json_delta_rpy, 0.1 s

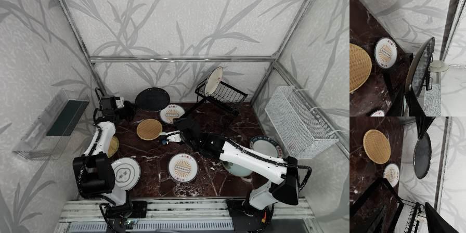R 304 55 300, 79 42 -44, 43 12 89, 60. L 457 261 265, 72 -58 -38, 19 -36 91, 6. Camera -120 65 883, 64 0 -77, -1 -100 0

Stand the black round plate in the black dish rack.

{"right": {"position": {"x": 0.6, "y": 2.2, "z": -1.6}, "rotation": {"roll": -0.6, "pitch": 0.0, "yaw": 0.5}, "grip": 0.65}, "left": {"position": {"x": -5.0, "y": -2.8, "z": 1.9}, "rotation": {"roll": 0.2, "pitch": 0.4, "yaw": -0.5}, "grip": 0.00}}
